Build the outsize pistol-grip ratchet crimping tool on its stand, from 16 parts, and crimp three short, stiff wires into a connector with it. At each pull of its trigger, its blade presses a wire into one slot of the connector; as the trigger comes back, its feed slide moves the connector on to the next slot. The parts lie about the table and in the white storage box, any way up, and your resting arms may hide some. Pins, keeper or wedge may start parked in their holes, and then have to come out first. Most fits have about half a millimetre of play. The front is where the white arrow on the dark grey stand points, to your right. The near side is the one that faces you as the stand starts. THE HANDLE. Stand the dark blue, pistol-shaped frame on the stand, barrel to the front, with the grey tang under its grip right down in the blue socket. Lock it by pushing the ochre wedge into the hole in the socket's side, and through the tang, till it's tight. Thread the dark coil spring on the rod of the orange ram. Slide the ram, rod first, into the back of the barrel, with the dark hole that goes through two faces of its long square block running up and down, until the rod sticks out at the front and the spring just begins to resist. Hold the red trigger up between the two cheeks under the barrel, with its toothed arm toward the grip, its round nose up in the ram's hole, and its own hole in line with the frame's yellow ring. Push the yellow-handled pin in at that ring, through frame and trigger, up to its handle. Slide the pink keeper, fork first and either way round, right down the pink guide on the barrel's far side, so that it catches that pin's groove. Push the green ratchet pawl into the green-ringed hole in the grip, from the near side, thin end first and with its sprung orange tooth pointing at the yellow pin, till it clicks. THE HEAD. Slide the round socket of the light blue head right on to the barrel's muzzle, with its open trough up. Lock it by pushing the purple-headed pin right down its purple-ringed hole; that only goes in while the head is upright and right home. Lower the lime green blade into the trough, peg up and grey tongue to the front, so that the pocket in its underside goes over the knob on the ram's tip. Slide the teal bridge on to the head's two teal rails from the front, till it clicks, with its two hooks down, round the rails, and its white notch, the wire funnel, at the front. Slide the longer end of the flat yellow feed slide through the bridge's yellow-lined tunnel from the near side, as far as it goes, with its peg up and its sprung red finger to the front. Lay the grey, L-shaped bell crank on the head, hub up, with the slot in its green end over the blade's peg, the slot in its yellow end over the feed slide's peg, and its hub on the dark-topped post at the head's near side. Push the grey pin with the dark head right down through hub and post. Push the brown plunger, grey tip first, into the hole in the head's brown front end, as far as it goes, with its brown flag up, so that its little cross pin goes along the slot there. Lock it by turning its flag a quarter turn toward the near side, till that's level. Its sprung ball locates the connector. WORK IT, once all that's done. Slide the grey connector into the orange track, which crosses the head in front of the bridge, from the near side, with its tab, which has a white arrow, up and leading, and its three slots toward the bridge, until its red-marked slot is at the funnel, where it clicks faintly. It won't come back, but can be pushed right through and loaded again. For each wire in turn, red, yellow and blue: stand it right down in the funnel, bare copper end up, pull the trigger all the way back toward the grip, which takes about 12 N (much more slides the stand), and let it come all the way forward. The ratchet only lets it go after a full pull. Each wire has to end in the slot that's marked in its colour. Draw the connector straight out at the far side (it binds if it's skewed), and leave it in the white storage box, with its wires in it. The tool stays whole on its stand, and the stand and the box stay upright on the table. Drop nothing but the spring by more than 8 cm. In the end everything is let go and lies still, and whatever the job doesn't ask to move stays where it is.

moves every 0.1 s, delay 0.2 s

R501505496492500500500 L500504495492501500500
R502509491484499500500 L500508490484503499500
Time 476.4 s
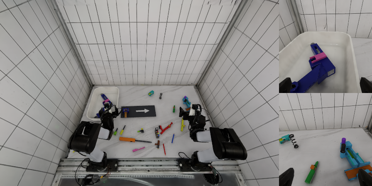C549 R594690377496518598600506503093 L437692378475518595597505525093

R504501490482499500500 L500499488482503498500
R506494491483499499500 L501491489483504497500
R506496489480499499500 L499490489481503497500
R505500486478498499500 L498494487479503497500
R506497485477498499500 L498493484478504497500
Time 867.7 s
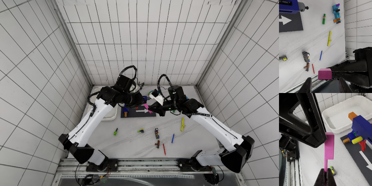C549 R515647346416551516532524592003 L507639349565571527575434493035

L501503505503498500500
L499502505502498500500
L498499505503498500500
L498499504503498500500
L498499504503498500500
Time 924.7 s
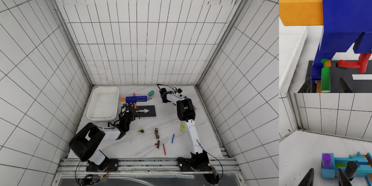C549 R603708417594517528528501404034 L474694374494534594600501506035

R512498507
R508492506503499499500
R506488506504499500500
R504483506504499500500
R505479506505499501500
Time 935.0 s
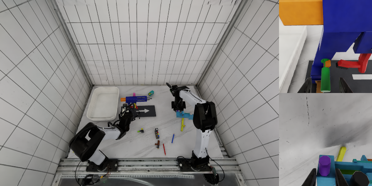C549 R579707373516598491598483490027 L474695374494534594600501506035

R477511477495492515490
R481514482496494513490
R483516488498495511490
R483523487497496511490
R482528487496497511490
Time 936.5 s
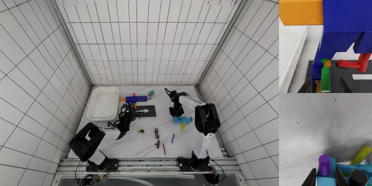C549 R575713367510599493599490502027 L474695374494534594600501506035

R487536479488502510490
R488536479488502511490
R488535479488502511490
R488535479487502510517
R488535479487502510517
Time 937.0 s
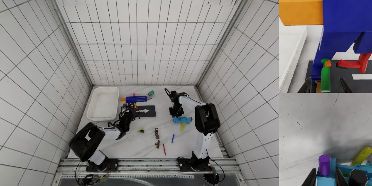C549 R575714367510599494599490502028 L474695374494534594600501506035

R488534479487502510514
R490533480488502510500
R490533480488502510500
R490533480488502510500
R490533480488502510500
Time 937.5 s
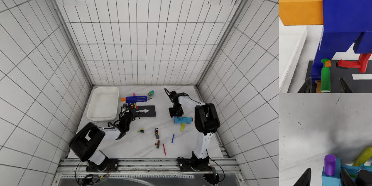C549 R574714367510599493600490502042 L474695374494534594600501506035

R490533480488502510500
R490533480488502510500
R490533480488502510500
R490533480488502510500
R490533480488502510500
R490533480488502510500
R490533480488502510500
R490533480488502510500
R490533480488502510500
R490533480488502510500
R490533480488502510500
R490533480488502510500
R500500500500500500500
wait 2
R498502500
R498502500
R498502500500500502492
R497502500500500502492
R499483495498501502500
R501465490495501501500
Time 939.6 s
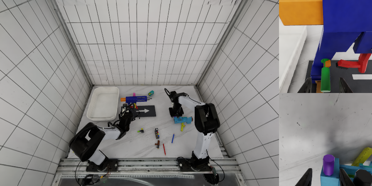C549 R575714367510599494599490502035 L474695374494534594600501506035

R503456484495509504500
R504455479495516506500
R508465470492523508500
R508473469490526509500
R508480471490527509505
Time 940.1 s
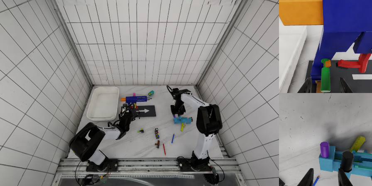C549 R577703364503599489599495488035 L474695374494534594600501506035

R507483472490527509505
R506485474490527509506
R506487474490527509500
R506489475489527509500
R505490477489526509500
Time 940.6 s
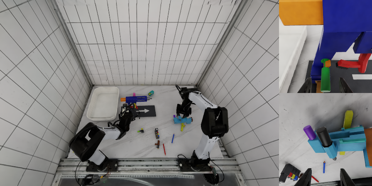C549 R582699359488598482590503456042 L474695374494534594600501506035

R505491480489526509500
R504492482490526509500
R504493484490526509506
R504493486489526510506
R504494489489526510505
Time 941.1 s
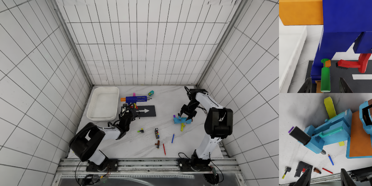C549 R587698356473594480571505429047 L474695374494534594600501506035

R503495490489526510500
R503499492488526510500
R502502494487526511500
R503505497487527511500
R503507499487527511500
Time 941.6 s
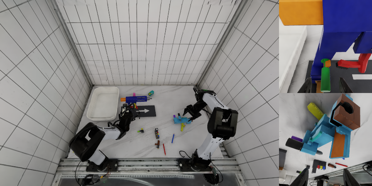C549 R591697357458589485544506410050 L474695374494534594600501506035

R502508502488526511500
R501508505489524510500
R499507504490519509500
R499507503492515508500
R499505502493512507500
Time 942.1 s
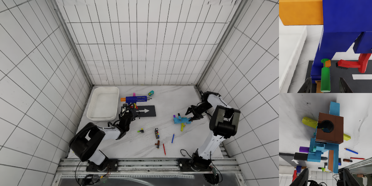C549 R595700359447584490518500402050 L474695374494534594600501506035

R499505502494510506500
R499505502493509505500
R500505502494509505500
R500504502494508505500
R499501501496506504500
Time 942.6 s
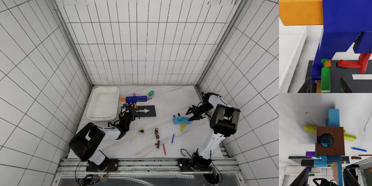C549 R596703361442581493506496400050 L474695374494534594600501506035

R497499500497504503500
R496498499497503503500
R497498498497502503500
R496498498497502503500
R497498497497501503500
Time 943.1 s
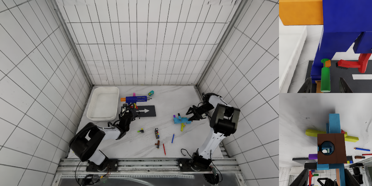C549 R596704362441581494503495400050 L474695374494534594600501506035

R498498497497501502500
R498499497
R499499497
R500499498
hold
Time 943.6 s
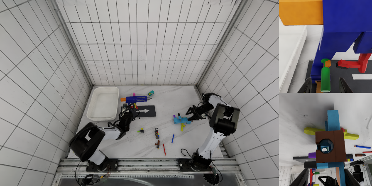C549 R596703361439579493502493400050 L474695374494534594600501506035

hold
hold
hold
R497511501506499497500
R493521502512499494500
R490526499510499495500
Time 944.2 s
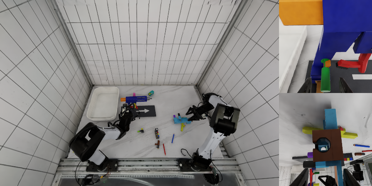C549 R595705360439579493501492400050 L474695374494534594600501506035

R491522502509499495500
R496511509509499496500
R498505508507499497500
R499500506506499497500
R499498504505499498500
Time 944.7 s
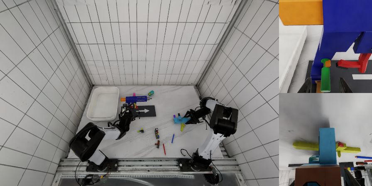C549 R593712359441581497501497400050 L474695374494534594600501506035

R498498503504499498460
R498498502504499498460
R498497501503499498469
R498497501503499499471
R499498501502499499471
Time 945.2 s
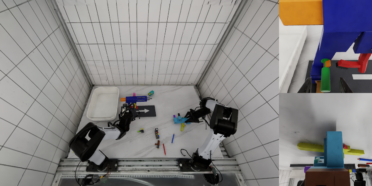C549 R593712360442582499502499400030 L474695374494534594600501506035

R500498500501500500471
R500486497499500500490
R499475493497500501490
R500465496498500501490
R501460502500500500490
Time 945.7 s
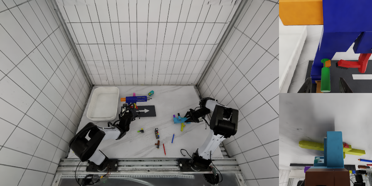C549 R593711360443582499502500400030 L474695374494534594600501506035

R501471502
R500483498
R499493495497500502490
R499496496
R500496498
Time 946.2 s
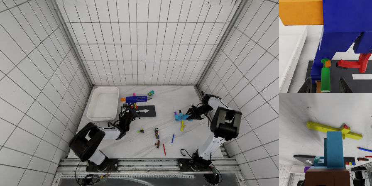C549 R593702361444583500502502400030 L474695374494534594600501506035

R500496499
R501497500
R501498501
hold
hold
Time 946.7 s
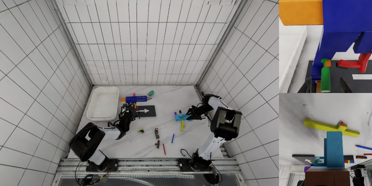C549 R593701360443582499502500400030 L474695374494534594600501506035

hold
hold
hold
hold
hold
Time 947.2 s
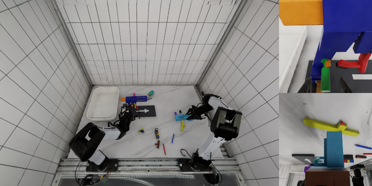C549 R593700360443582499503500400030 L474695374494534594600501506035

hold
hold
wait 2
R494496508509500501490 L496502487493504503500
R487493516517498502490 L492503473487508505500
R480489521525497503490 L496494465483513506500
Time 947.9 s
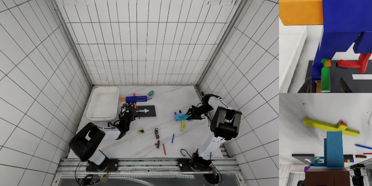C549 R592701361442581501502502400030 L474695373495536593600502504035

R476483523529496503490 L502488463481515506500
R473478525532495504490 L513488469479516507500
R474478527533496504490 L522485475478516508500
R481483522526497503490 L519491481483513507500
R484484521523498503490 L520491485485511506500
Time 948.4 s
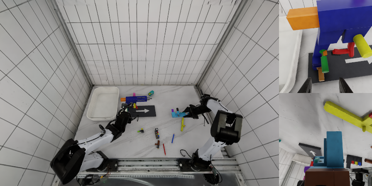C549 R584697366437575520506531405030 L478684364509551586599504487035

R485483521522498502490 L522489489486509505500
R483482519523498502490 L531478494488510503500
R485482516520498502490 L524483497491507502500
R485480517521498502490 L523487497490506502500
R485479519523498503490 L525490499489506503500
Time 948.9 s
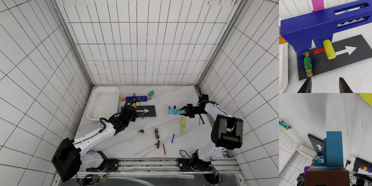C549 R579695370435569531508546412030 L488677363517560578597505475035

R482479518525497503490 L533482503489507503500
R486479516521498502490 L524485501492506501500
R485476518523497502490 L523487500492505502500
R484474520525497502490 L525489501491505502500
R481474519526497503490 L532485505491506502500
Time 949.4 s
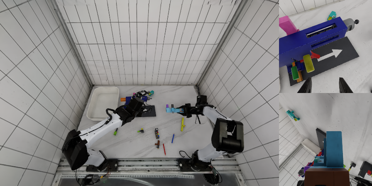C549 R574693374432561541508562422030 L500670366521568570594505467035

R479472519529497503490 L535484507491506502500
R479468521532497504490 L533485507491506502500
R481467521531497503490 L528488505491505502500
R481464522532497503490 L527490505492504502500
R480461521533496503490 L527490507493504502500
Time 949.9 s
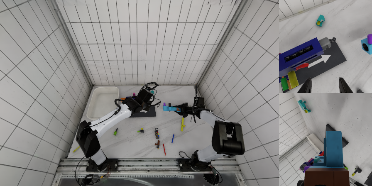C549 R567691377428548550507577436030 L515663372526573563592503460035

R481464518531496503490 L526490507495503501500
R480463518533496504490 L525497512495503501500
R480465518533497504490 L521504514495502501500
R482469516530497504490 L517507515496501501500
R482468515531498504490 L509508507497501502500
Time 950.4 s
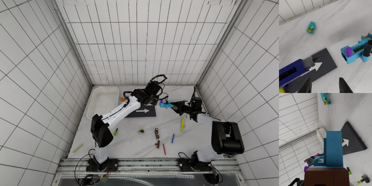C549 R561686381424533556507589456030 L526659378528574560590501457035

R483465514532498504490 L502504500497501502500
R483465513531499504490 L499499498
R488466509526500503490 L499497499
R490469508523500502490
R492473507521501502490
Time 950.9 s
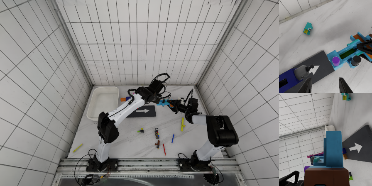C549 R555684385420519557505597475030 L528661380528576559590501456035

R491480507518501502490
R491482507517501502490
R491479507517501503490
R492477507518502503490
R494476507517502502490
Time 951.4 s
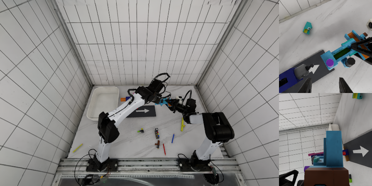C549 R551684387418513556504599483030 L528661380528577557590501456035

R497474506516503502490
R499473505515503502490
R499473505514503502490
R499475505513503502490
R499476505512504502490
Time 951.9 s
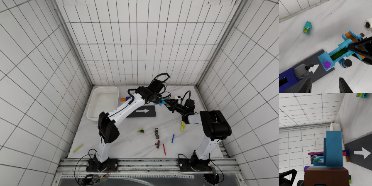C549 R550684387418510556503599487030 L528661380528577557590501456035

R500478504511503502490
R501480503510503501490
R501483502509502501490
R501487501507501500490
R500490500505500500490
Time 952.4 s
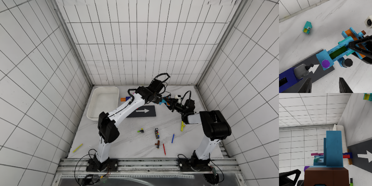C549 R550680388419506558502600493030 L528661380528577557590501456035

R500494499
R500496499
R500497499
R500497499
R500497499
